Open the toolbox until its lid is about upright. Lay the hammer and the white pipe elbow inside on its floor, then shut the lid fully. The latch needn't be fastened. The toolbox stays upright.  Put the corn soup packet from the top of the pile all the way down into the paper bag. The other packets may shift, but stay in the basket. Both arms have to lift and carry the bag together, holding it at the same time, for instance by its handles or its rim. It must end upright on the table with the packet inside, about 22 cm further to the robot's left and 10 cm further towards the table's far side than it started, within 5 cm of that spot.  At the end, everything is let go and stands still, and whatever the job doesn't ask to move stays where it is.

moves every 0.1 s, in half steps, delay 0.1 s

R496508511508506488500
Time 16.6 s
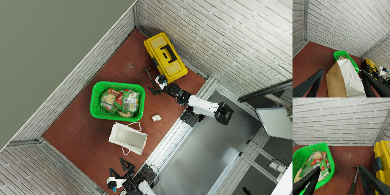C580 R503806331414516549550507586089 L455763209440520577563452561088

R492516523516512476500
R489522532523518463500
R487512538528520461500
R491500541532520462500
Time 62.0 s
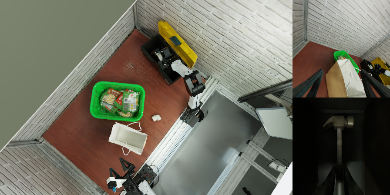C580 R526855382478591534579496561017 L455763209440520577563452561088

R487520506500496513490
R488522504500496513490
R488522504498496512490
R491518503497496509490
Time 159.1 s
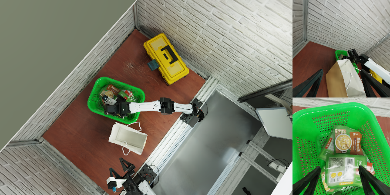C580 R438834300460582539559491580087 L455763209440520577563452561088

R496542499503498492500
R496536499502498494500
R498524499
R498508499
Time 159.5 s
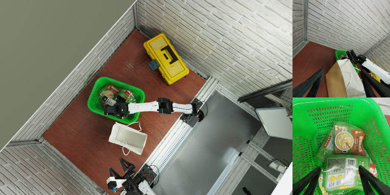C580 R438839300462583540558488581087 L455763209440520577563452561088

hold
hold
hold
hold
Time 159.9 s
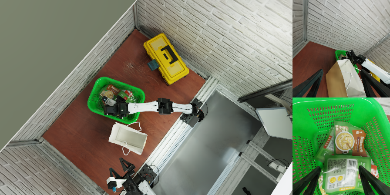C580 R437839300461583540557488581087 L455763209440520577563452561088

hold
hold
hold
R501508496502500501500
R503516491504500499500
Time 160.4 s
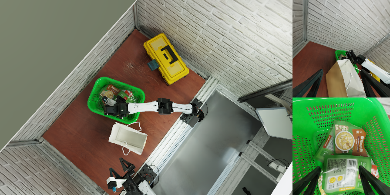C580 R437840300462583540557487581087 L455763209440520577563452561088

R496524499506500500500
R487520508506500502500
R481520519506500502500
R481530525507502498500
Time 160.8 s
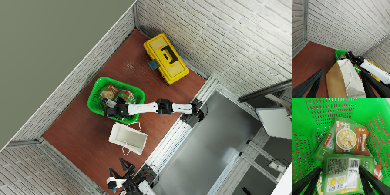C580 R437843299462583542556485581087 L455763209440520577563452561088

R487526527508502496500
R487514527509502497500
R497498528510500495500
R505492531513500492500
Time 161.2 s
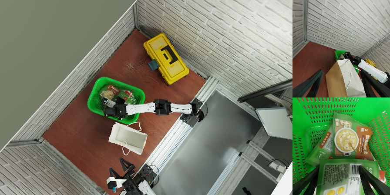C580 R436848301464582545556480581087 L455763209440520577563452561088

R512490533516502489500
R516490535517502487500
R518490535518502485500
R520488534518502485500
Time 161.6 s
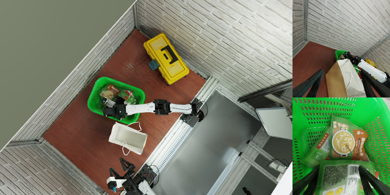C580 R437846304467580551554472579087 L455763209440520577563452561088

R520476530517502487500
R521464526514504490500
R521448526511504491500
R523438526509504492500
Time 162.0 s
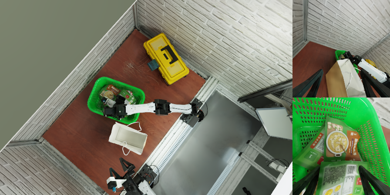C580 R439842306470578556553465577087 L455763209440520577563452561088

R530432529506504494500
R538434532504502493500
R535446528504502493500
R529446526
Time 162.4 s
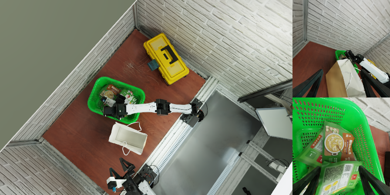C580 R441838306472577557551462577087 L455763209440520577563452561088

R523450526
R519454525
R519454525
R517454525
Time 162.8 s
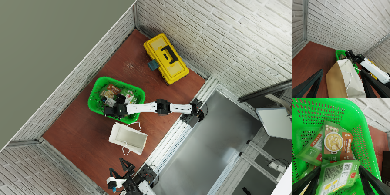C580 R441837306473578557550461577087 L455763209440520577563452561088

R515458524
R508466520
R502480513
R499496504
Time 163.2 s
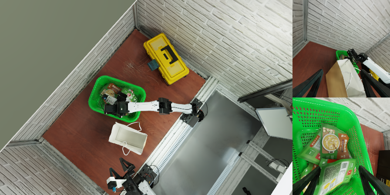C580 R444831309473577558552461576087 L455763209440520577563452561088

R499506497
R499508497
R499508497
R499508497
R499508497
R499508497
R499508497
R499508497
R499508497
R505500497499506502500
R513492498499512504500
R525482502500520506500
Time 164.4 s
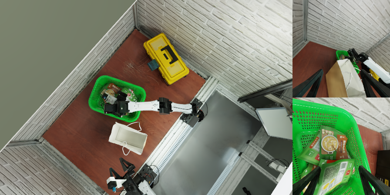C580 R444830310473576559553461575087 L455763209440520577563452561088

R536472506499526508500
R543460510498530512500
R547450509499534515500
R551442513499536516500
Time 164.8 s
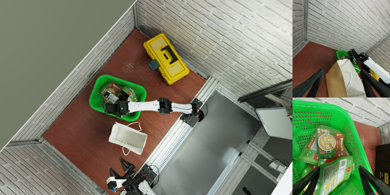C580 R447829312478575562562462569088 L455763209440520577563452561088

R551442513498536518500
R545448511498532518500
R537452508496528518500
R530458506496522518500
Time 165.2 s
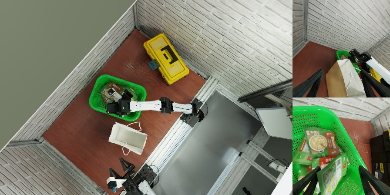C580 R454824314484573566573464558088 L455763209440520577563452561088

R524468504496518513500
R523470506496512511500
R524468510497508509500
R520470509496506507500
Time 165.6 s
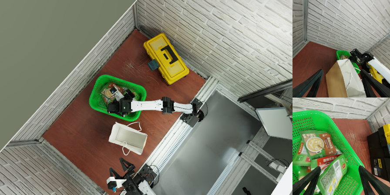C580 R458821315487573568578465553088 L455763209440520577563452561088

R509472505496506511500
R502480501495504509500
R499484496495504509500
R500484494495502509500
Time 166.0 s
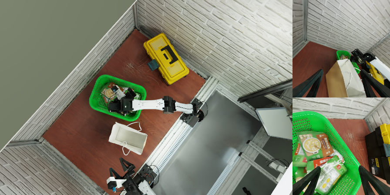C580 R459819316487572568579466552088 L455763209440520577563452561088

R500484494495502509500
R499486496496502507500
R499488496496502507500
R499494496
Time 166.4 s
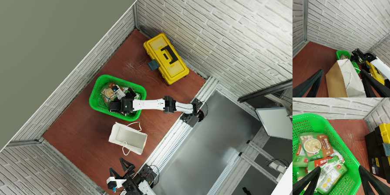C580 R459818316486572568580468551088 L455763209440520577563452561088

R499498496
R499500496
R499500496
R499502497
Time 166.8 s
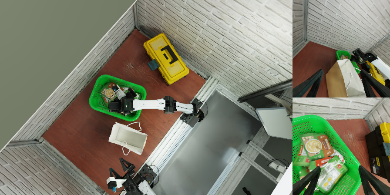C580 R459817316485573567581470551088 L455763209440520577563452561088

hold
hold
R508510494490490492500
R518520491480480485500
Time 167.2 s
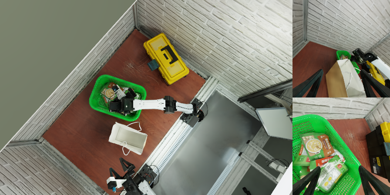C580 R459818315485574566581470551088 L455763209440520577563452561088

R528528486473470479494
R530532487470466477494
R525538483466464476494
R522542478466462476500
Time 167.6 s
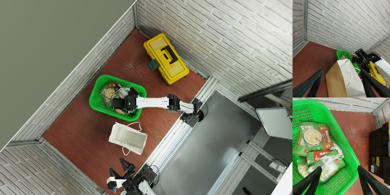C580 R464819314485582555572471563082 L455763209440520577563452561088

R523546476465460474495
R528548473465458472500
R528544473463458473495
R534544473463458471500
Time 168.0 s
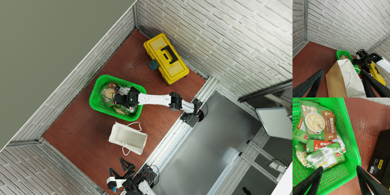C580 R468824312488593535557477579076 L455763209440520577563452561088

R539544473463458471495
R541544471463458471500
R544544470461458470495
R544542470461458470500
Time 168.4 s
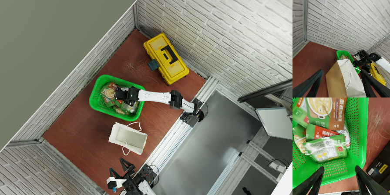C580 R472828310493598520542485589070 L455763209440520577563452561088

R542550474464460469500
R541560478464464467500
R533574488471472467500
R524584497477482469500
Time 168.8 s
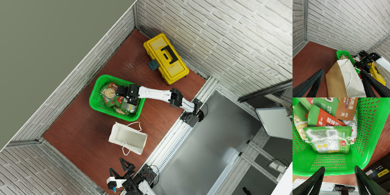C580 R477830309499600505527495596068 L455763209440520577563452561088

R516580501483488473500
R511562497487490481500
R511552497489492484500
R511550497490494484500
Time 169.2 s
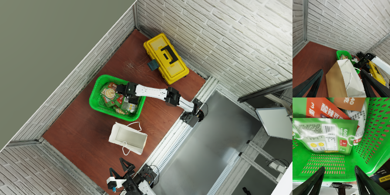C580 R478837310507600500523499597068 L455763209440520577563452561088

R511554499491494482500
R513558500491496482500
R511552499491496482500
R511548499490496484500
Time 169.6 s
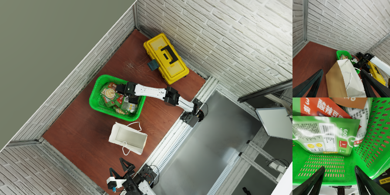C580 R479840311510599499523499597068 L455763209440520577563452561088

R511550499490496484500
R513548498490496484500
R512544496492496485500
R511540493492496487500
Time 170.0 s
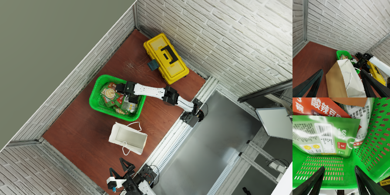C580 R479841311511599498523499597068 L455763209440520577563452561088

R511538493492494487500
R511536493492494487500
R511536493492496487500
R511532493493496489500
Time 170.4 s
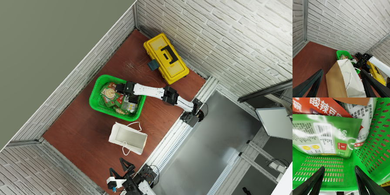C580 R479844311514599497521500598068 L455763209440520577563452561088

R510518495496498492500
R507504498
R507502498
R504502499
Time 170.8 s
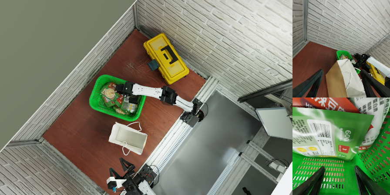C580 R480846311516599495520501598068 L455763209440520577563452561088

R504502499
hold
hold
hold
hold
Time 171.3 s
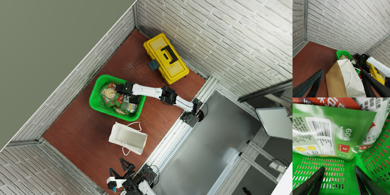C580 R480846310517598495520502598068 L455763209440520577563452561088

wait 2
R497516503506500500500
R496532507511500497500
R494538506511500499500
R489536507510502501500
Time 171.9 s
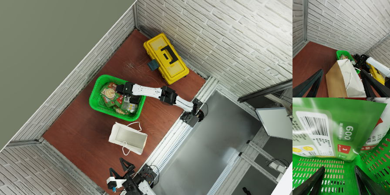C580 R481849311519598496520500598068 L455763209440520577563452561088

R488534504508502503500
R487532502507502504500
R485524499505500504500
R484518497503500505500
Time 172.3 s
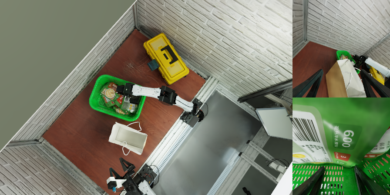C580 R482853311520598497521499598068 L455763209440520577563452561088

R484510491496500507500
R485508482486500510500
R484504478477500513500
R481496475469500517500
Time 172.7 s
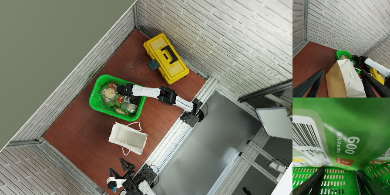C580 R481855310518598494521502598068 L455763209440520577563452561088

R479488474466500520500
R479482474465500522500
R482478473465500522500
R483472473465500522500
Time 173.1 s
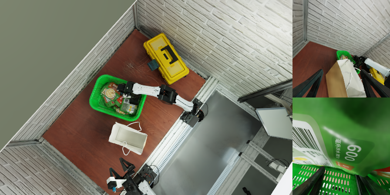C580 R479856306512597477522520595068 L455763209440520577563452561088

R483468473472502522500
R483468473477502520500
R487476477484500516500
R487484481489500513500
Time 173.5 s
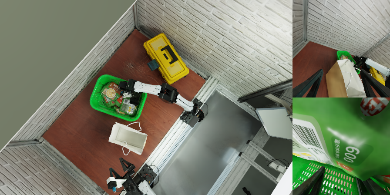C580 R479855305507594468522530593068 L455763209440520577563452561088

R487488483492500512500
R486492485492500512500
R486492485492500510500
R488492485492500510500
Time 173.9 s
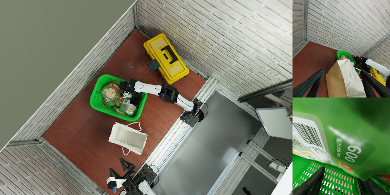C580 R479856304505594467521532592068 L455763209440520577563452561088

R488492485493500508500
R488492485493500508500
R488492485493500508500
R489492488493500508500
